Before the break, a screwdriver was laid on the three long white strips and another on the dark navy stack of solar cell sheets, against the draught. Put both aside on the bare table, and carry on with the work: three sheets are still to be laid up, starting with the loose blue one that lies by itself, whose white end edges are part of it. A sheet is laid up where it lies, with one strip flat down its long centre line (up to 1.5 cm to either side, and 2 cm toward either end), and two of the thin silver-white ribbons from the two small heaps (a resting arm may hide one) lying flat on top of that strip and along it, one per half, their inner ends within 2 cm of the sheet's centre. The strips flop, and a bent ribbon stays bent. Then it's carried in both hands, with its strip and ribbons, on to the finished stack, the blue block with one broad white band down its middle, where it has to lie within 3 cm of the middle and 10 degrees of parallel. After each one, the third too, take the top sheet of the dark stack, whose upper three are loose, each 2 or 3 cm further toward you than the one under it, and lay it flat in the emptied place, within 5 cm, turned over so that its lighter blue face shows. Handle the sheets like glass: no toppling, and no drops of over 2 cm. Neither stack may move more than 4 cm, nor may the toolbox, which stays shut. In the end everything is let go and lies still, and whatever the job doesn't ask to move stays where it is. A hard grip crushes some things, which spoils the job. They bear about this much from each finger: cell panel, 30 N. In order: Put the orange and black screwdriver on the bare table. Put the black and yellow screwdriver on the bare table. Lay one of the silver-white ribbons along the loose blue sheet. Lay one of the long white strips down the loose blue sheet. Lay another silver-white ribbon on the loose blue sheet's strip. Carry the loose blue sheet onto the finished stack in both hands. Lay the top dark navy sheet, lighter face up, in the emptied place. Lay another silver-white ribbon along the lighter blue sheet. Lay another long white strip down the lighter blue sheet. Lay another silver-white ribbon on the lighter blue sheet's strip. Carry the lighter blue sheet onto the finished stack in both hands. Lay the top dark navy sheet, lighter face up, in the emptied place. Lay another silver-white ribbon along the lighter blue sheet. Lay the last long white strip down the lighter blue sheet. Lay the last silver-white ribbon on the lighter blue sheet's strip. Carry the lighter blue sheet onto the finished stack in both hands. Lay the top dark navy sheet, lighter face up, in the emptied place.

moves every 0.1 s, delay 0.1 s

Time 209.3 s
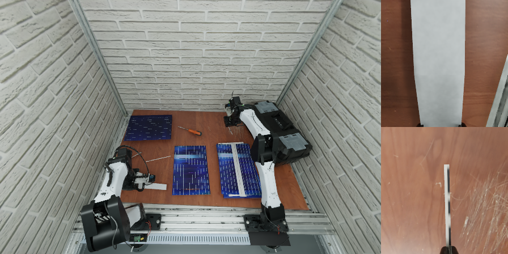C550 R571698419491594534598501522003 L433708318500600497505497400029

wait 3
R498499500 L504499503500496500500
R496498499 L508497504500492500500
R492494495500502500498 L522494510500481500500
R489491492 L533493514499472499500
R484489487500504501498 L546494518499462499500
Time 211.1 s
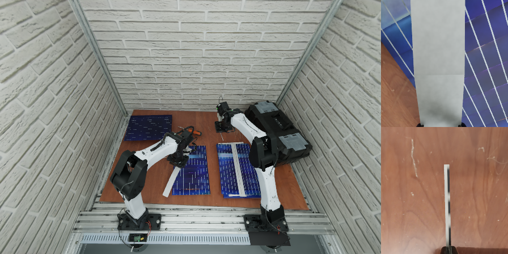C550 R554697404495595532599501512003 L496704348501600500596499473028

R482488481503508501498 L538519515498463501500
R484488482503507501498 L520526507497476502500
R485488484503507501498 L511531505498485502500
R490489488503506500498 L504532503499491501500
R494489491503505500498 L503532503500495500500
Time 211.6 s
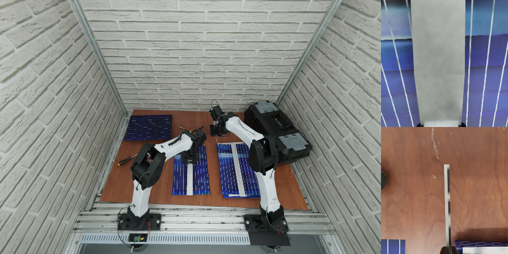C550 R546697398497594533600501507003 L506711352501600499600499502028

R499490495503504500498 L500529500
R502489496503504500498 L499527499
R503489498503503500498 L499521499
R502489498502502500498 L499518499
R501489498 L498515498
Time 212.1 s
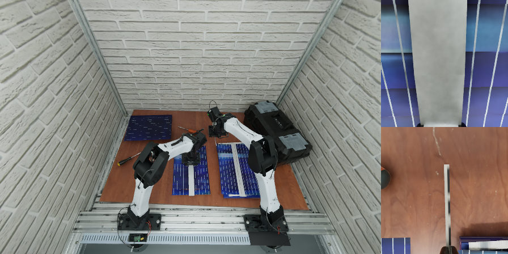C550 R545697397499594533600500504003 L507716353502600500600498504028

R501489498 L497514497
R501490498 L496513496
R501492498 L496513495498500502500
R501497497 L496511496
R501502497 L498507498
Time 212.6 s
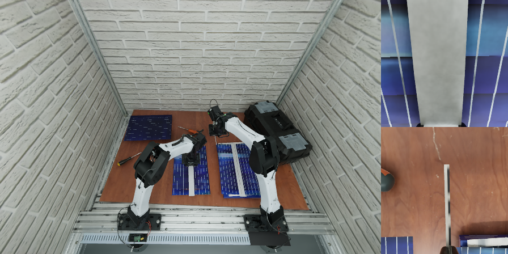C550 R546693397498593536600501503003 L506720352501600499600499504028

R501503498
R500503498
R500503499
R500503500
R500502500
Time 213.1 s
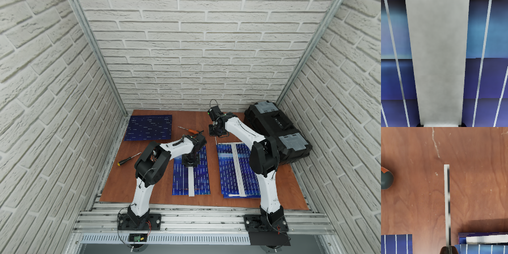C550 R546694396499594535600500503003 L506720352501600499600499504028

R500502500
R500502500
R500502500
R500502500
R500502500
R500502500
R500502500
R500502500
R500502500
R500502500
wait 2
L499499500500500500514
L499499500500500500514
L499499500500500500509
L500499500
hold
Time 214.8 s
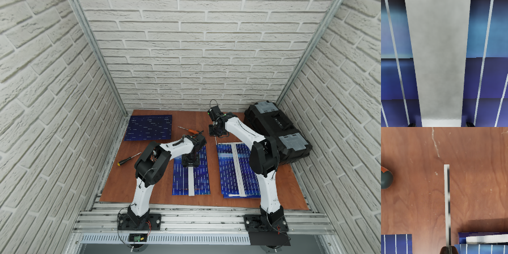C550 R546694396499594535600500503003 L506720352501600499600499504041

hold
L500498500
L500496500
L499489500
L499482500500499500500
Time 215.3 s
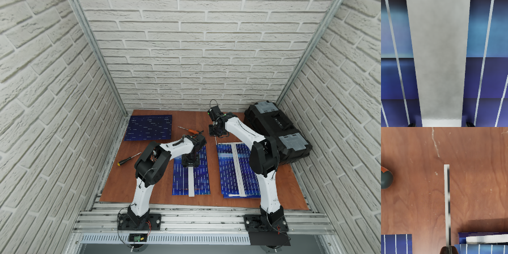C550 R546694396499594535600500503003 L506720352500600498600500504041

L493474503500492500500
L488466508502486499500
L477466512503473498500
L465470516503462498500
L455479517503453499500
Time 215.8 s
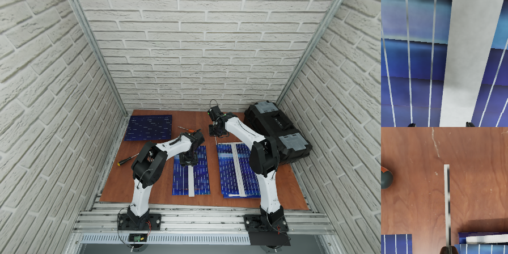C550 R546694396499594535600500503003 L500713354500600498597501524041

L449488514501448499500
L447493511500446500500
L449493513501444500500
L450492514502444499500
L451492514503444499500
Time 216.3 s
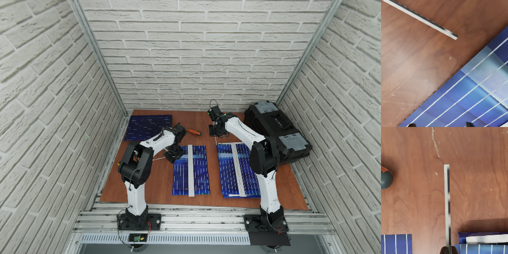C550 R546694396499594535600500503003 L478712360499600497561503579041

R494503497 L450492514503444500500
R489505494 L451492516503444500500
R476509486 L455495515503447500500
R466511480 L458498514503451500500
R457514475 L469503512503462500500
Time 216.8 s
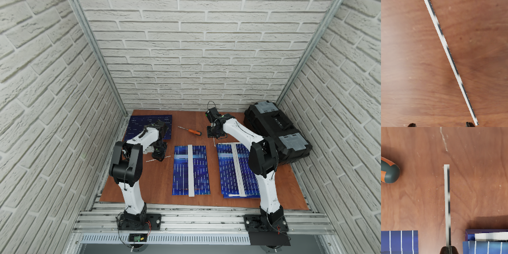C550 R540696392498594534600500505003 L457711365500600497497503600041

R453515473 L478509510503471500500
R453516473502503500498 L488512507502482500500
R455517473502504500498 L494513504501490500500
R457517475502505500498 L497510504501495500500
R458517476502506500498 L497507503500497500500
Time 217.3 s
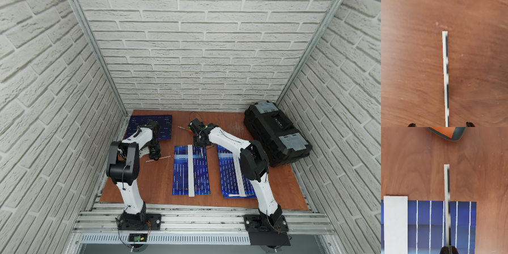C550 R518703379497594534600500508003 L451714366500600500474500597041

R464518482502506500498 L497505503
R468515487503505501498 L497504502
R480513495503505502498 L497504502
R487512500504505502498 L497504502
R493510505504504502498 L498503502
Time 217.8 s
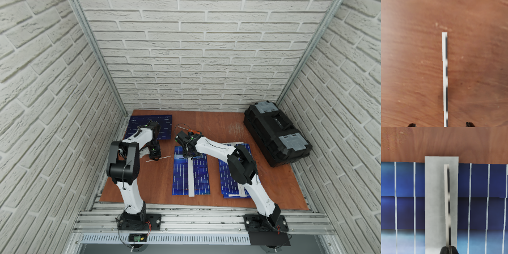C550 R506713371498594533600500506003 L451715367500600500473500596041

R498510505503504501498 L499501502
R501510503502503499498
R501508502
R501504502
R502502501
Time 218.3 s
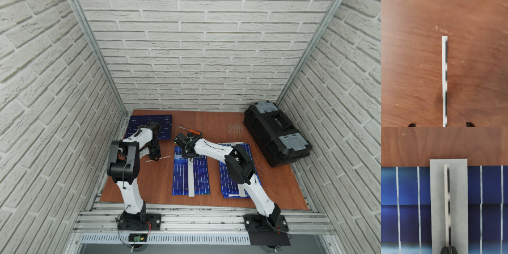C550 R505716372498594535600501504003 L451715367500600499472501596041

R502501501
R502501501
R502500500
hold
hold
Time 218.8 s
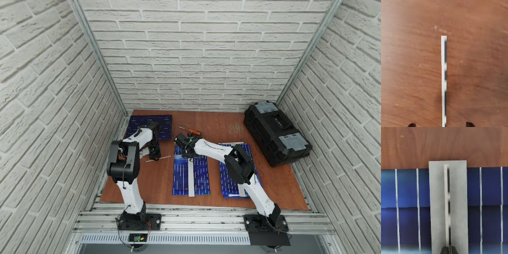C550 R505716373499593536600500503003 L451715367500600500472500596041

hold
hold
hold
hold
hold
R501500500499500500514 L501501500500500500479
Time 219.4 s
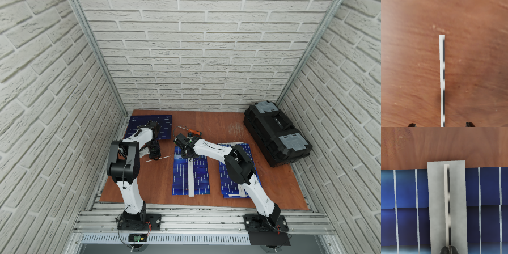C550 R506716373499593536600500502003 L451715367500600500472500596041

R501500500499500500509 L502502501500500500479
R500499500500500500506 L505505502500500500488
R500498501 L507507503
R499492501 L509510503
R499486501 L509512504
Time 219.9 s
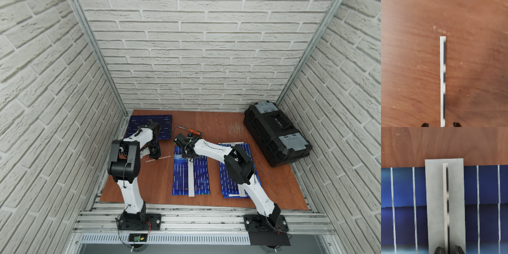C550 R506716372500593536600499502011 L451717367500600499471501596021

R499478501 L508513503
R498471502 L506514501
R498470502 L504514498
R498471502 L504514496
R499476501 L503512494
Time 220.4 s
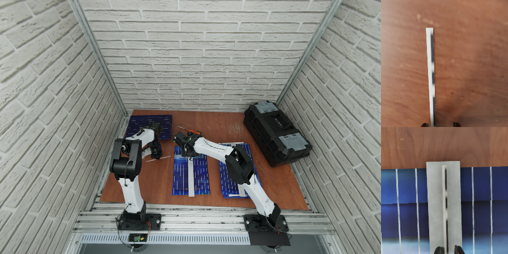C550 R506711372501594535600498503011 L452720369500600501471499596021

R499481501 L503510495
R499484501 L503508494
R498484502502500503500 L503507494
R497484503502500503500 L503506493
R497483503502500503500 L503506493
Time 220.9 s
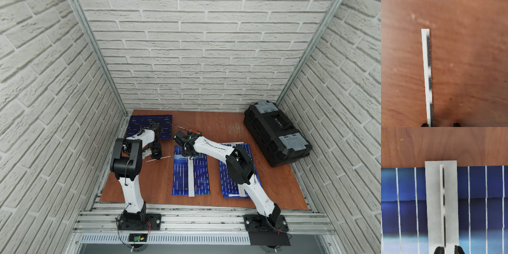C550 R507711372502594534600497503011 L452721370500600501471499596021

R497484503502500503500 L503506493
R497485503502500503500 L503505493
R498488502502500503500 L503505493
R498490502 L503505493
R499494501 L503505493
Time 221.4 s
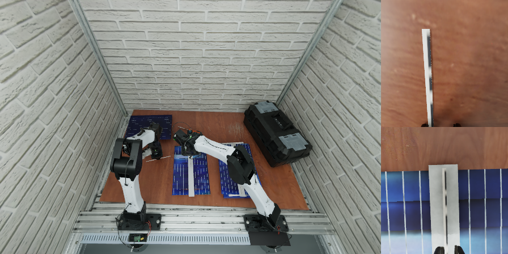C550 R506707372500593536600499502011 L452722370499600501471499596021

L503505493
R499503500 L503505493
R499504500 L503505493
R499504499 L503505493
R500504499 L503505493
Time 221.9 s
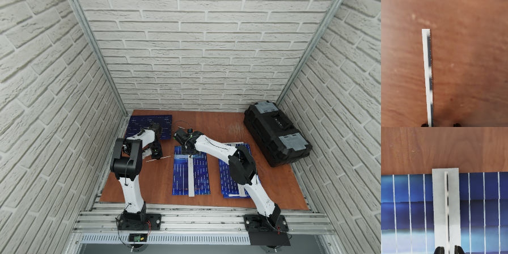C550 R506706373499593537600500502011 L452722370499600501471498596021

R500504499 L503505493
R501505499 L503505493
R501505498 L503505493
R501505498 L503505493
R501503499 L503505493
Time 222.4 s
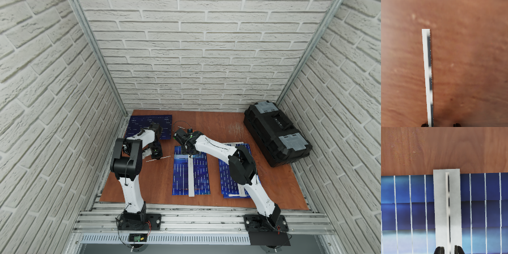C550 R505706373499593537600500502011 L452721370499600501471498596021

R501502500 L503505493
R501502500 L503505493
R500502499 L503505493
R500502499 L503505493
L503505493
L503505493
R504501498498499500529 L503505493498501500479
R507500496497499501529 L503505493498501500479
R516496491495499503516 L502505494499500500493
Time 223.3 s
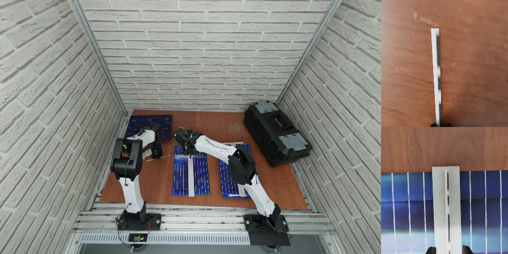C550 R506708371499594534600500503039 L453721370499600501471498596003

R523487489494499506500 L502505494
R531476487493498509500 L502503494
R533470487492498512500 L502501494
R534472483491497513500 L502495494
R534477480489496513500 L502489494
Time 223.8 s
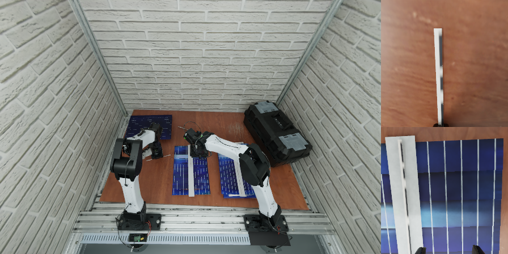C550 R521704365493597523600507501040 L453721370499600502471498596003

R534481477488495513500 L502481494
R534482477487494513500 L502473494
R535482475487494513500 L501470497
R535481474487493513500 L501468502
R532483473487493511500 L501473502
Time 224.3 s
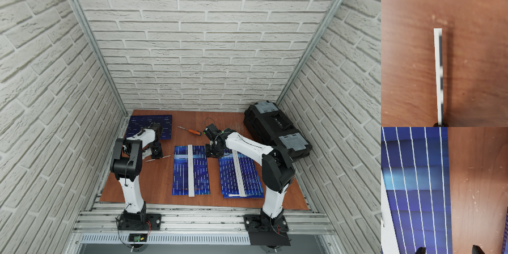C550 R538698358479597508598522499040 L453719368498600498471502596003

R528485474488493510500 L501478502
R519489478490494508500 L501482502
R513492480492494506500 L501483503
R505493486495495504500 L501482504503500499498
R501494489497496503500 L502483504503500499498
